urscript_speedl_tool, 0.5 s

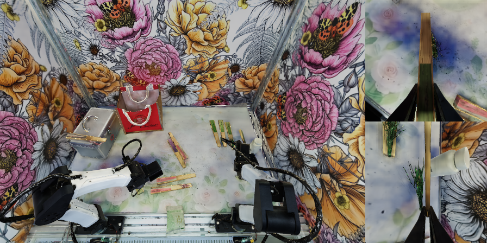R 356 816 416, 56 69 47, 77 -64 2, 7. L -231 816 323, -30 87 39, 81 2 58, 29. Camera 878, 0 76 65, 100 0 0

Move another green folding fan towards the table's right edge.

speedl(in_tool([0.001, 0.001, 0.000, -0.01, 0.00, 0.00]), a=5) # right
rq_move(247) # right
speedl(in_tool([0.008, 0.000, -0.013, 0.00, 0.00, 0.00]), a=5) # left
rq_move(190) # left
